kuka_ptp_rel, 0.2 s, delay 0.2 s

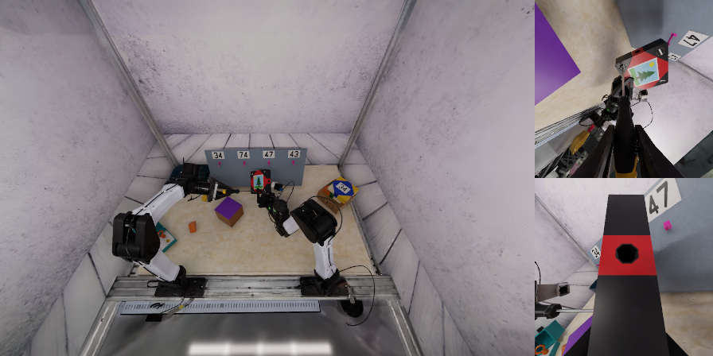R joints 35 115 40 75 3 36, 413 -32 159, 86 52 3, 44 -69 -58, 30. L joints -7 94 73 -35 60 -69, 358 119 228, 17 -89 -42, 58 -25 77, 25. Camera -142 -67 893, 66 0 -75, 0 -100 0

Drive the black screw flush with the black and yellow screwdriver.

R: PTP_REL {A1 0.06, A2 0.07, A3 0.07, A4 -0.14, A5 -0.04, A6 0.02}
R: GRIP(0.0)
L: PTP_REL {A1 0.04, A2 -0.19, A3 -0.48, A4 0.38, A5 0.06, A6 -0.28}
L: GRIP(0.0)
